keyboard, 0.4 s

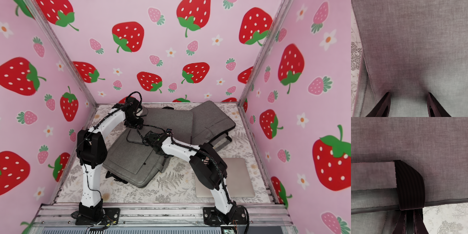R -58 822 414, 12 90 41, 98 -4 -22, 13. L -262 801 573, 6 97 25, 97 0 -24, 50. Camera 879, -2 78 63, 100 2 0

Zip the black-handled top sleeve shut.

R> a50 w9 x4 L> x1
